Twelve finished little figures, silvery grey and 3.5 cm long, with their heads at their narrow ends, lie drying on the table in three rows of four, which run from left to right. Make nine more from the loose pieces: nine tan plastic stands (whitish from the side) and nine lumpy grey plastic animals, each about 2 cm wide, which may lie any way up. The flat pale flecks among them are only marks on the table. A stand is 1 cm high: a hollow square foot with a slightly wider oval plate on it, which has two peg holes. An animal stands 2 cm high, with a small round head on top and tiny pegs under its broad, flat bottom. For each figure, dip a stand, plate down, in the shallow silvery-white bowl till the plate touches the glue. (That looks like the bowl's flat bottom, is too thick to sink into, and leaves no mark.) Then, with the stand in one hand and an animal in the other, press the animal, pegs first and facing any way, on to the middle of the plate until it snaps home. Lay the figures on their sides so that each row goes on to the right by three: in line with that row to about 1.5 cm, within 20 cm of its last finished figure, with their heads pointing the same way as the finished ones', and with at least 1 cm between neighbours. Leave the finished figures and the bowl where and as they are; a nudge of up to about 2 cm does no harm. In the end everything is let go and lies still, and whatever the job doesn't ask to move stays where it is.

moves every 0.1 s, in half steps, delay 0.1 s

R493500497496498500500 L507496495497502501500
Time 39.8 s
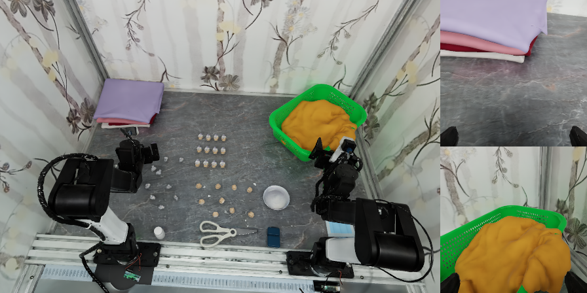C556 R602678378527503596596508473095 L427707393489547587599497514094

R486502491494498499500 L517492488495506502500
R472500480486494498500 L535478473485514504492
R457502470478492496500 L552460461481520507492
R452512461469492496492 L562452450476524508487
R453528459461494497492 L564458446469526509491
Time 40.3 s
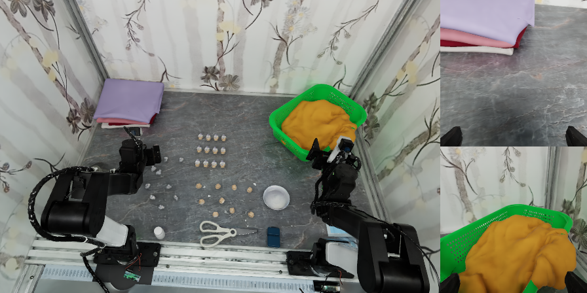C556 R596675376522506597597506478093 L432703389494552585600499508085

R467542466460498496495 L549476455469522509495
R467542466458498495495 L547482449466522510491
R463534462458496495500 L550484442465524512491
R466524464464496496500 L548476446471524510495
R462518459462496495495 L550464447473526509492
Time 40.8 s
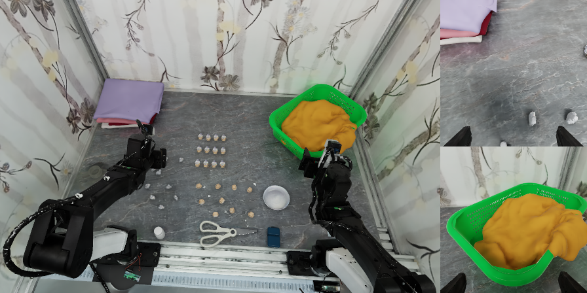C556 R586678369514524596599501485083 L444697380504566575600503492070

R460524454458494495495 L550464442471526508492
R462522455461496497500 L548468447474526508495
R462520450461496497494 L548464443474526508491
R460522445460496496494 L549464439472528507491
R464518449464496496500 L548462443475526506495
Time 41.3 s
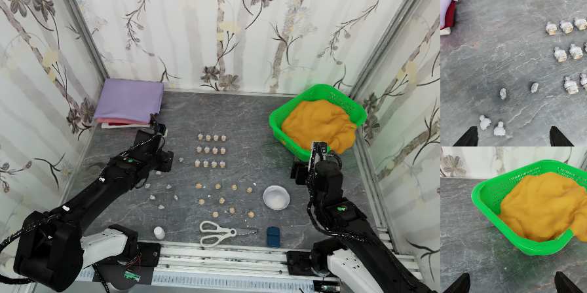C556 R575679362506543590600495496075 L454691371513577563597504475057

R462516446464494496495 L548458443476528504492
R459518442460494496495 L548462437476528504492
R466514450466496497500 L539468448479524503500
R465514448464496496494 L528478456483520503500
R463518442462494495495 L517486466485514504500
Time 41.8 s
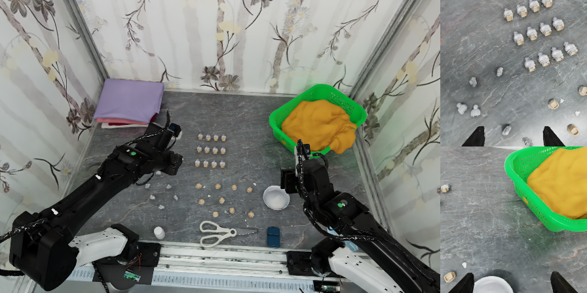C556 R563680354496559581600495508069 L464684363522583551591501459047

R469512449469494496500 L512490475489512504500
R464506449469492496495 L510488485492508503500
R465512448469492496495 L504488491497506501500
R462508450470490499500 L503488495
R467508453473492500495 L504488497
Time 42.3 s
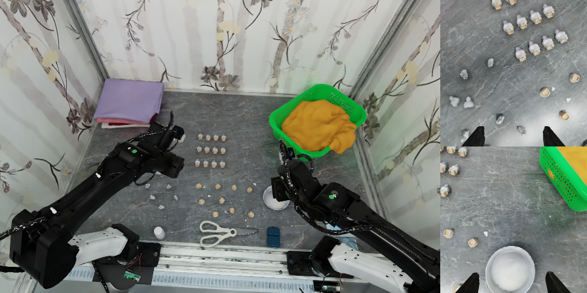C556 R554682345492574567598494518060 L466684359523587544589499455047

R475506459476494499495 L503486499
R478504463478494500500 L503486499
R482504469480494499500 L503488499
R486502473484496501500 L503490499
R489502477487496500500 L501496498
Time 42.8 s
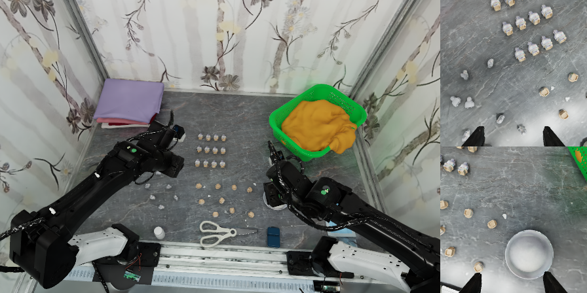C556 R547684339487582555596497526056 L466682359523587544589500454047

R491500478487498498500
R490498480487498498500
R488498479489496499500
R493498481489498499500
R498500486492498498500
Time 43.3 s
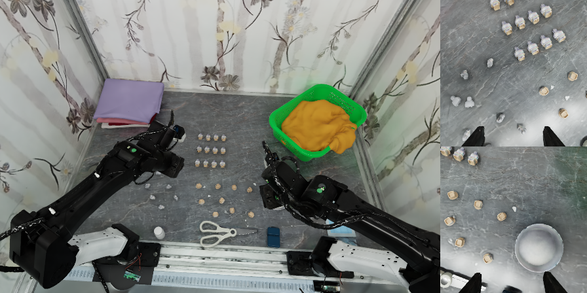C556 R543684336485586549595500530056 L466682358523587543588500453047

R501498489495500497500
R503498493
R503498493
R505498494
R505498494
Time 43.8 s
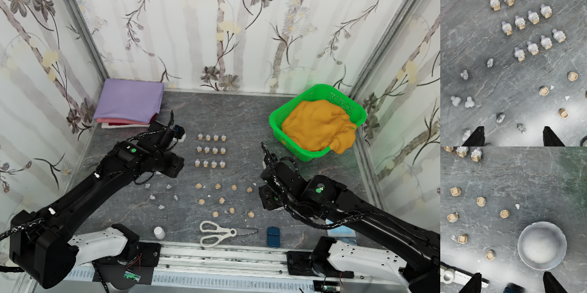C556 R542684335484586548595500531056 L466682358523587544588500453047

R504498495
R502498496
hold
hold
hold
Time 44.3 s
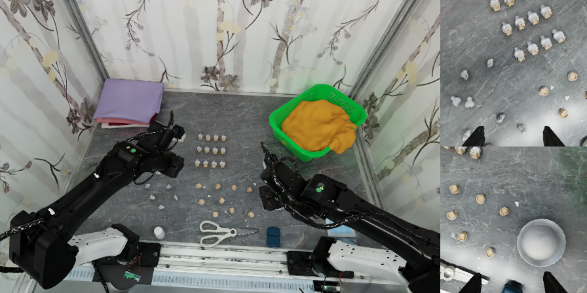C556 R543684334485587547595500531056 L466682358523587544588500453047

hold
hold
R488506506 L493506505496494500500
R475512510497502501500 L487512509492490498500
R450522520 L477522516486484498500
R428524530498502504500 L469536518479480497500
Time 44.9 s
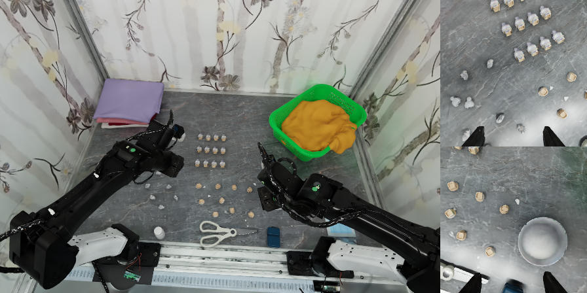C556 R542686334487589545595498531056 L466682359524587544589499454047

R419524534500502504500 L468544516478480496500
R416522537499504506489 L470544512476478495500
R415522539499504506489 L472542511474478494500
R412524540498504508494 L472546511473476496500
R435516529501504507500 L480536506477482498500
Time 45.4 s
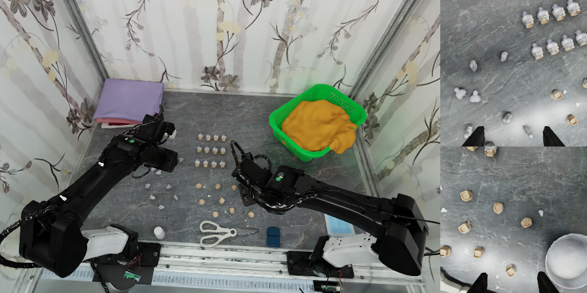C556 R527693340490591541595497530045 L460688363520591537594492468047

R434516526499504506494 L480532504479482498500
R431518524496504505494 L478532505477480498500
R416524531494502504500 L470538508472476498500
R439524521494502504500 L475536501477480498500
R441522520494502504500 L477536498476480499500
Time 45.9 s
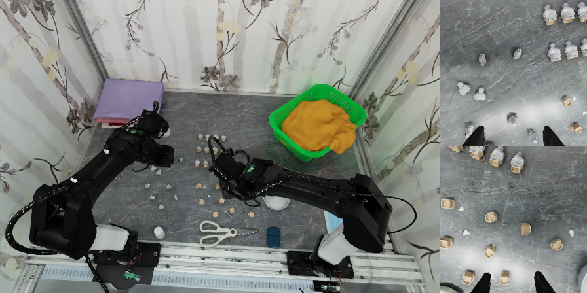C556 R513697345490592538596498529040 L455692366518594529597488480047

R437520521492502503500 L477534498474478499500
R421524526491502500500 L470538503471472499500
R420534523487502498500 L465542503469468500500
R429540519485502495500 L462542500466468501500
R445536513485502495500 L468536498469470500500
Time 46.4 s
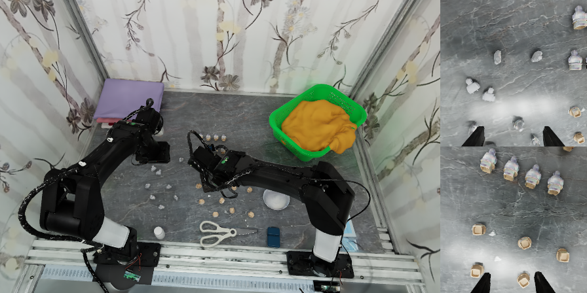C556 R497701352489593535596501527040 L451697369515597521599486496047

R450542511486502493500 L463540498466468501500
R456544508486502493500 L462540495465466503500
R468540502487502494500 L469538491467470504500
R482534496488502492500 L469542487466468506500
R495526493490502493500 L468544484466468506500
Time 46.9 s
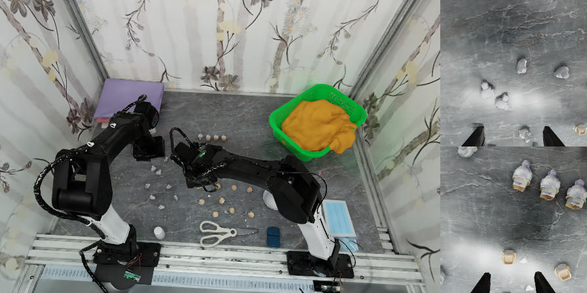C556 R486708356491595529597502526040 L446701374512599510598487515047

R495520496492500494500 L468542484468470507500
R501518494494500495500 L469542481470472508500
R506518492494500495500 L475538479471476508500
R508516493494500495500 L475536479473478509500
R508514493495500496500 L473534478473480509500
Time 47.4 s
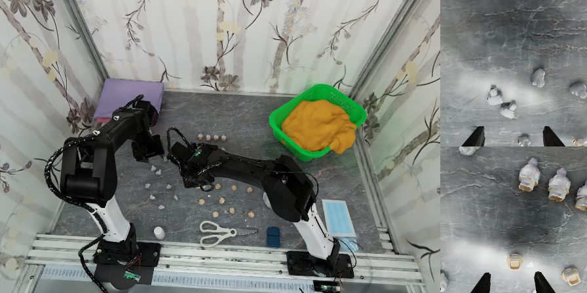C556 R484709356492596528597501525040 L443705375510599502595490530047

R508514493495500496500 L474534476474480508500
R508514493495500496500 L475532474474480508500
R508514493495498496500 L475534474475482510500
R507512495 L479528474478486509500
R504508495 L481524471479490507500
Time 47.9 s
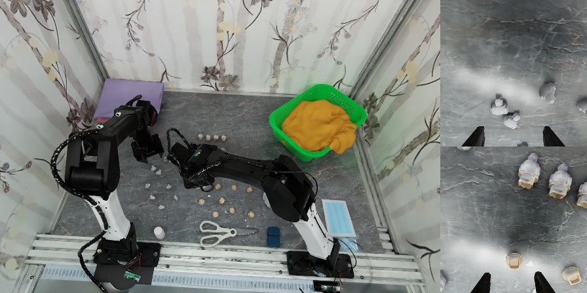C556 R484710356492596526597501525040 L441709377509600498592493539047

R504504497 L483520472481492507500
R503504499 L483518470481494507500
R503504499 L483518470481494507500
L483518470481494507500
L486516473484496506500
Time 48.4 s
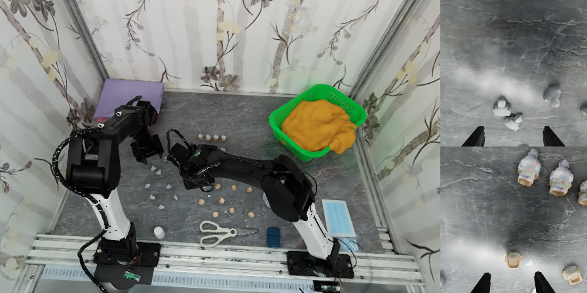C556 R484711355493596525597501525040 L440710376508600494591496542047

L491510482489498504500
L496504489
L498502495
hold
hold
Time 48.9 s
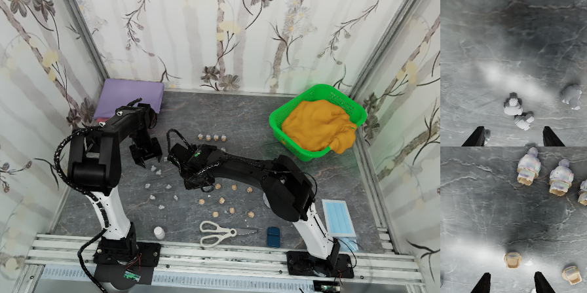C556 R484711355493597525597500525040 L439711374505599489590500543047

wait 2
R500514500500496500500 L500510500
R498524499502490501500 L500518500
R497528501502488501500 L500522500
R491522505503492504500 L500528500
R485514508504496506500 L499528497
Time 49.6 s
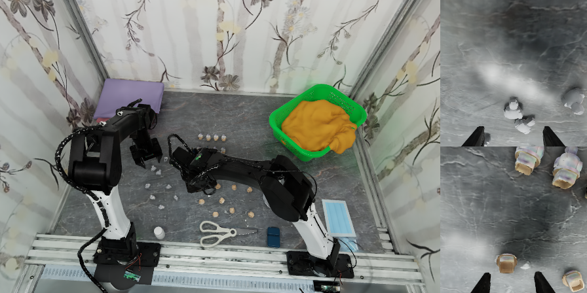C556 R486715354495597524596498529040 L439713374505599488590500543047

R487512509504498506500 L499528497
R490512506 L498526499
R491508505 L500526500
R491502505 L500526500
R491498505 L501524498
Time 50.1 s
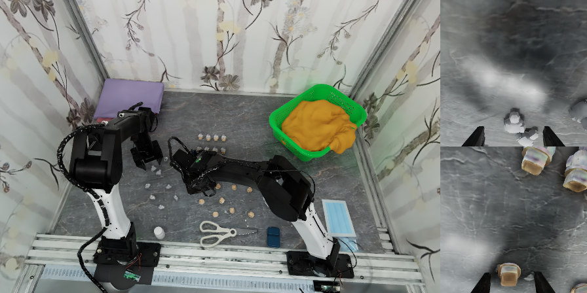C556 R485718354493597525595499530040 L438716374506599488590500543047

R493498505 L501518498
R494498504 L501512498
R496498503 L501510498
L501510498
L499508497
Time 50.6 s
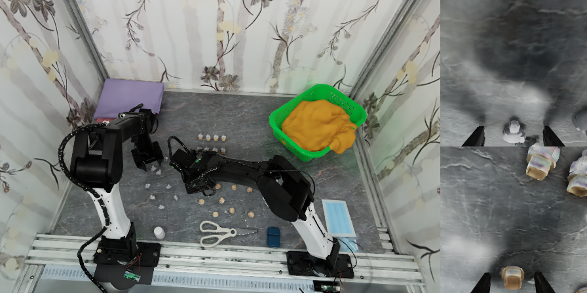C556 R484718355492596525595500530040 L438718374506599489590500543047

L501504498
hold
hold
R500498500500500500495 L500500500500502500495
R500500500500500500495 L500500500500502500495
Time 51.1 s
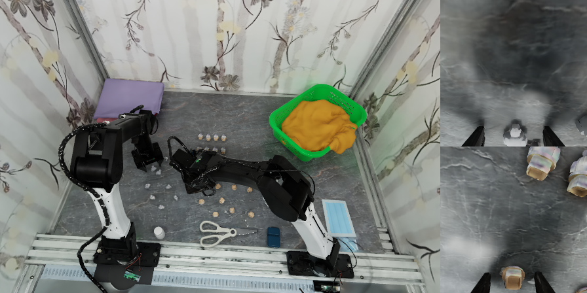C556 R484718355492596525595500531039 L438719374506599489590500543046

R500500500500500500490 L500500500500502500490
R500498500500500500490 L500500500500500500490
R500498500500500500490 L500500500500500500490
R500498500500500500490 L500500500500502500490
R500498500500500500490 L500500500500502500490
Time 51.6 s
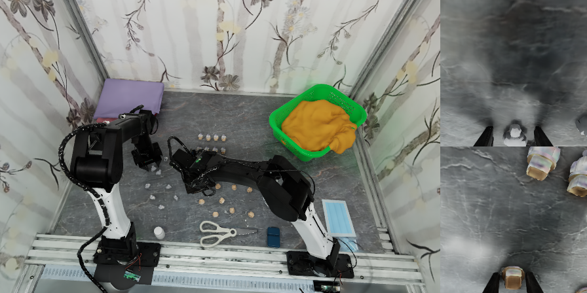C556 R484718355492596525595500531023 L438719374506599489590500543030

R500498500500500500490 L500500500500500500490
R500498500500500500492 L501500498500500500490
R500500500500500500493 L500500500500500500490
R500500500500500500494 L500500500500500500490
R500500500500500500495 L500500500500500500495
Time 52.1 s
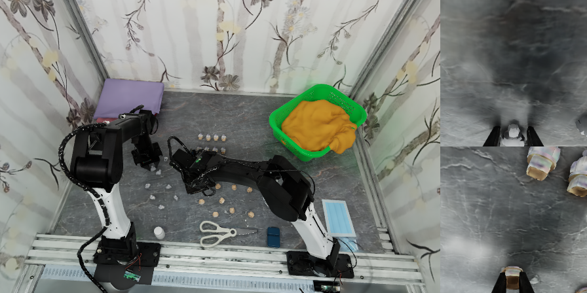C556 R484718355492596525595500531013 L438719374506599489590500543020

R500500500500500500495 L500500500500500500495
R500500500500500500505 L500500500500500500495
L501500498500500500505
hold
hold
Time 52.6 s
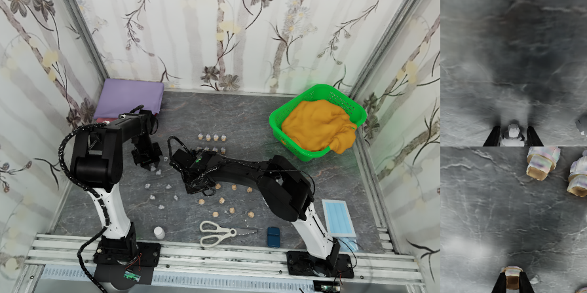C556 R484718355492596525595500531013 L438719374506599489590500543020

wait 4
R503486499 L501496498
R506472501 L501492498
R521446499500498500500 L501484498498500499500
R532420498500494500500 L502476496496498498500
R531412495501494503500 L502472496
R551410496502494505500 L505458498495498496500
R571424492504492506500 L508446506498496495500
R572448488502492501500 L508444511499496493500
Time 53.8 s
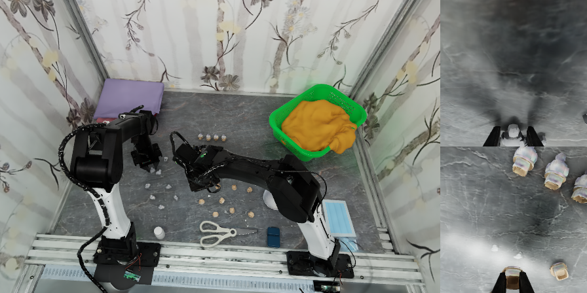C556 R490710354492597524594499534013 L438718372505599485590502543020

R577464488502492501500 L513444506498494490500
R574474489503492504500 L516442499494494488500
R583482485503490504500 L517442497494492488500
R583476489505490507500 L521444497493492488500
R574474494506488510500 L528450493491492487500
